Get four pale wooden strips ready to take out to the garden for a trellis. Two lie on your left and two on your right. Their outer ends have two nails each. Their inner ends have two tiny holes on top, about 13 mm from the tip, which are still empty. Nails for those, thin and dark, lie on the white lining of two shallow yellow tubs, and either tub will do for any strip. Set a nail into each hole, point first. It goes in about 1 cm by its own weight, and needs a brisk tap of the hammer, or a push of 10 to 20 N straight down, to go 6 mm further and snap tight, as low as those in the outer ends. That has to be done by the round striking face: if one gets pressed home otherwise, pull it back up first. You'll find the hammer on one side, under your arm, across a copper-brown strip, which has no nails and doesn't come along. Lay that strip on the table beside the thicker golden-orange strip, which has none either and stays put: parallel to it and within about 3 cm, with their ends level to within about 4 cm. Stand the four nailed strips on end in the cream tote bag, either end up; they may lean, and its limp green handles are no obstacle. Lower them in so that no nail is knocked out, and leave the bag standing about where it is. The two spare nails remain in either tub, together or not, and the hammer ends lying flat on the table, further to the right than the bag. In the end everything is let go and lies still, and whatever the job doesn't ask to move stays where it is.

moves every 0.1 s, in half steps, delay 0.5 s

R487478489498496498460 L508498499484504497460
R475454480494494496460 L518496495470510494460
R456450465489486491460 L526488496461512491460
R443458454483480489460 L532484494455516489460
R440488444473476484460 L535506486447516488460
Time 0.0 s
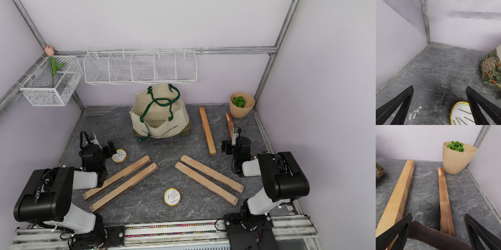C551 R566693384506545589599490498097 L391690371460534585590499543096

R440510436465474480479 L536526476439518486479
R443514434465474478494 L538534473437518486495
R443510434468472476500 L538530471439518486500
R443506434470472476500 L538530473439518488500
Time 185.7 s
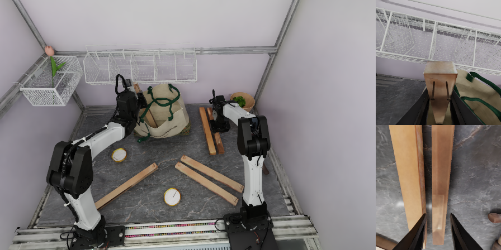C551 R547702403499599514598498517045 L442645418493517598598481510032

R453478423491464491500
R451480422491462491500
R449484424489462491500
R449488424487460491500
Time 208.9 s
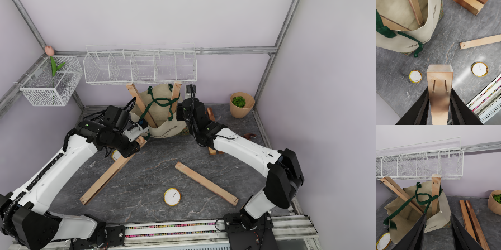C551 R502632389477528593597509521046 L447658347522590538573510433032

R509620424451472458500 L504362524546492469490
R505624430449472458500 L504360524548492469490
R500618436451470458500 L504356524548492467490
R494614443451468458500 L503356520550492467490
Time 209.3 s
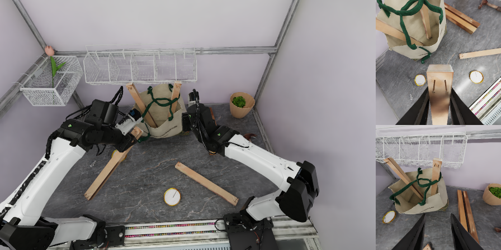C551 R506636377473542587596503528046 L447646348529582550577511438032

R490612449453468459500 L503350520550492467490
R487612455453468459500 L501346518552492468490
R487612455453468461500 L501342518554492468490
R487608457453468461500 L499342516554492468490
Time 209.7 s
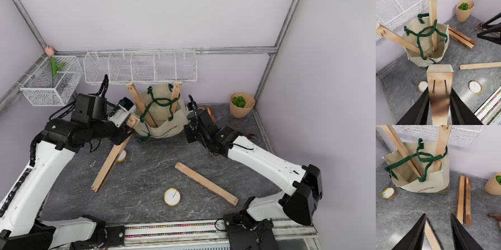C551 R508648368473562573592496538046 L447632351534571562581512443032

R489606457453468463500 L497340514554492470490
R491604457453468463500 L495336512554492468490
R493604457453468463500 L495334514556492470490
R497592460458470467500 L493338516554490470490
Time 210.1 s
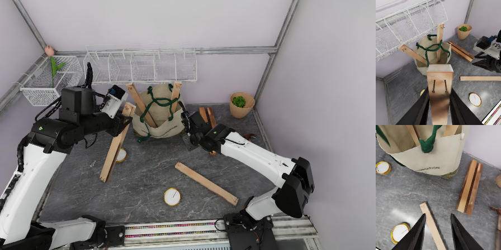C551 R506661363477580555586490551046 L447619355537557573585510449032

R499580462464474471500 L493342518554490470490
R503568462468478474500 L495344520554490470490
R500560466470480476500 L494344522554490470490
R500562466470480476500 L496342526554490470490
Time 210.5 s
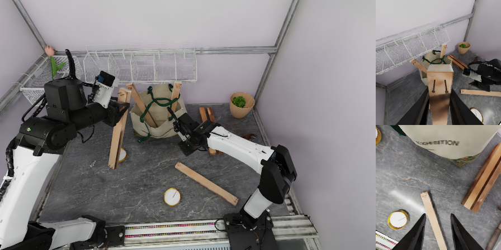C551 R503674360485593535577489563046 L448604357540540582588508454032

R503566464470480476500 L498342530554490470490
R505566462468480474500 L501350538554490472490
R507564462468480474500 L507358543552490472490
R507564462468480476500 L510372551548492475490
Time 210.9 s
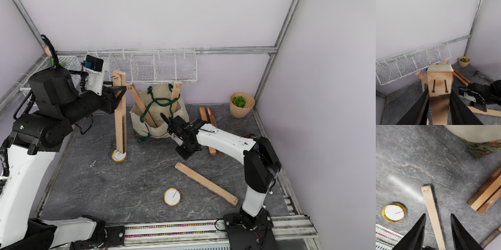C551 R502683358493598520569490571046 L448590362539523589591506458032

R509564461468480476500 L512382555546492477490
R509562459468480476500 L510396551542494479490
R509556461470482476500 L511410541537496483490
R511550463473484478500 L508416527533498484490
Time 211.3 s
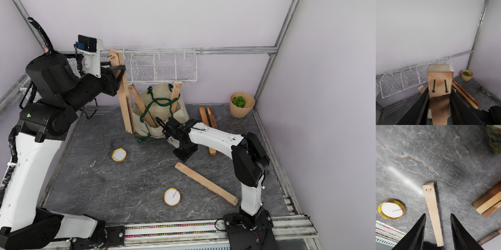C551 R500689357500599510564492576046 L449577371536506593593503464032

R514540465477486482500 L502418504531498486490
R516530467481490485500 L498420496531498488490
R516526469483492487500 L499426492529500488490
R516524471485492487500 L500428496529500488490
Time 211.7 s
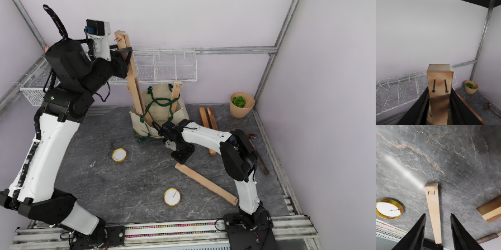C551 R498696355506600501559495581046 L453571384533496594594500467032

R516526471485492487500 L500434498527500490490
R516526471485494489500 L500438498525500490490
R514524475487494489500 L500436494525500490490
R511516483490496493500 L499434492525500490490
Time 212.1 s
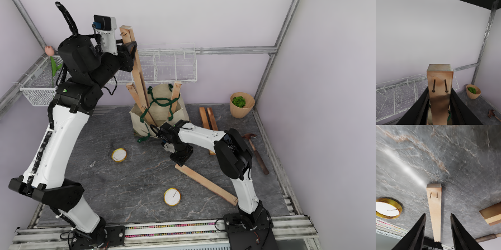C551 R498698355509600498556497583046 L455570391532493594595499468032

R509510489494498496500 L499434490525500490490
R507504492 L497434486525500492490
R504504494 L495438482523500492490
R504502496 L495438480523500492490
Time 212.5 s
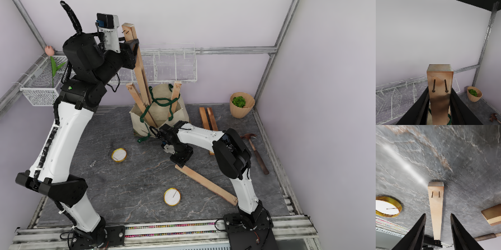C551 R499700353512599495554498584046 L456570394532492594595499468032

L496438478523500492490
L496440478523500492490
L495442480523500492490
L493446479521500491490
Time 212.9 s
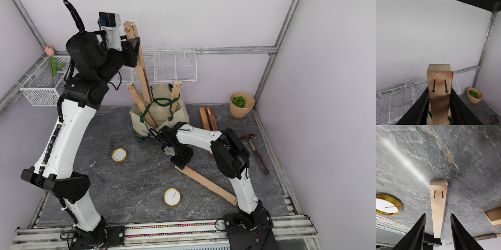C551 R499701351514599492553499585046 L457569396532491594595499468032

L493452481519500493490
L493462483514500495490
L495472486510500497490
L495480488506500498490
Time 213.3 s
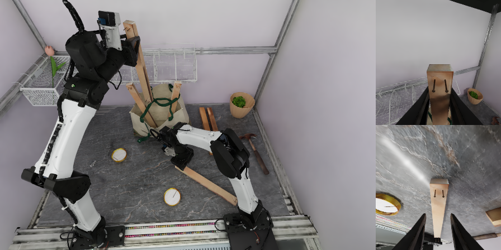C551 R500702351515598491553500585046 L457568396532490594595499468032

L497488490
L497492490
L497494492
L497496492
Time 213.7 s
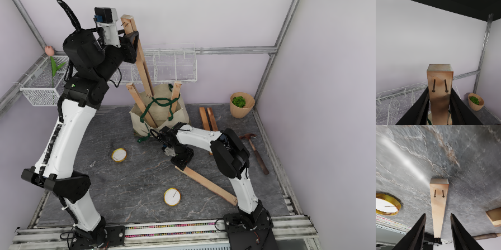C551 R500702351515598491553500585046 L457563395532482593595499468032

L498496494
hold
hold
L502508504
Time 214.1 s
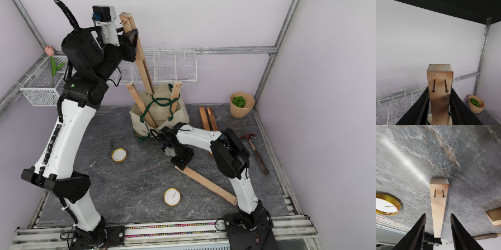C551 R500702351515598491553500585046 L457562395531480593595499468032

L502510504
L502510504
L502510504
L502508504
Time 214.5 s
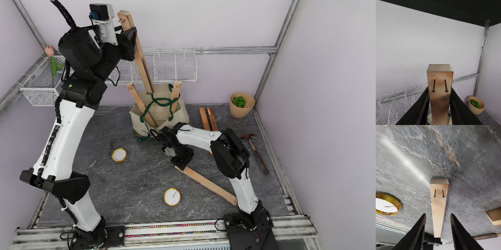C551 R500702351515598491553500585046 L457560394531479593595499468032

L502506504
L500506502
L502506502
L500504502
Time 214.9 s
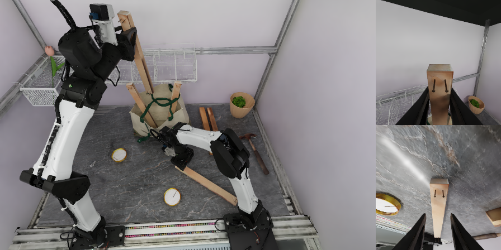C551 R500702351515598491553500585046 L457560394531479593595499468032

L502504502
R500512502500502500500 L501532512496498500490
R500524500500506500500 L499558520492496499490
R500526500 L498574526492494499490
R498524502 L498566526496492498490
R496520504 L496554524500492496490
R496522504 L495546520502492494490
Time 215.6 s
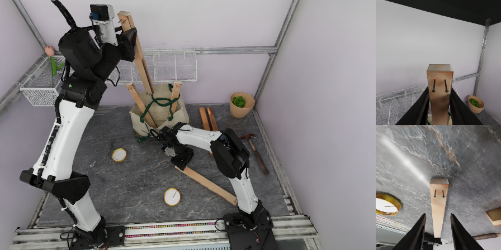C551 R500702351515598491553500585046 L457561394531480593595499468032

R498524502 L491542515505492492490
R500528502 L489542513505492492490
R500530500 L487542513507490490490
R500532500 L485542513507488490490
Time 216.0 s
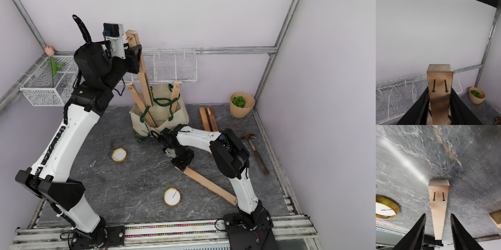C551 R500704350515599491554499584046 L457578398529491595596498471032

R500534500 L483544513507488490490
R500534500 L481544511507486488490
R502536500 L479542507509486489490
R500534500 L478542504511484487490
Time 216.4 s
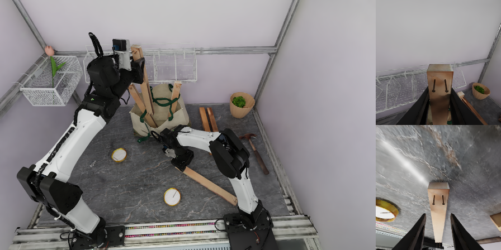C551 R500705351514599492555499584046 L456592402526497597597497474032

R500530500 L476540502511484487490
R500524500 L474538502513482485490
R502520500 L470536500513482485490
R502518498 L468536500515480485490
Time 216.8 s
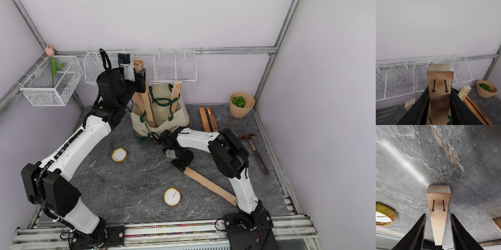C551 R500707351514599492555499584046 L455604404521500598598496479032

R502518498 L466538498515480483490
R504518498 L464538497515480483490
R504516498 L468540500513480483490
R502510498 L470534502513482485490
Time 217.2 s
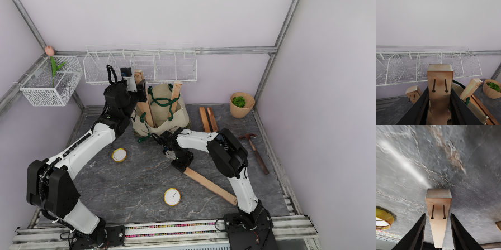C551 R500709351513599492555499584046 L451619405512502599599493488032

L478524504513486487490
L483526507509490491490
L487532511507490492490
L489538511503492492490
